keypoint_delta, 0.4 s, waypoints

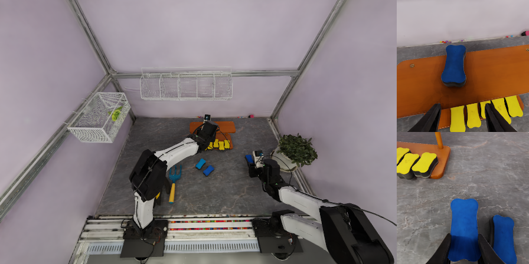R 315 734 359, -12 58 80, 99 0 14, 31. L 51 623 513, 14 58 81, 99 -2 -15, 59. Camera 794, 0 77 64, 100 0 0

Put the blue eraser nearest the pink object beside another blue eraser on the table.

R500503496514497503482497499 L500496501496501503486499499
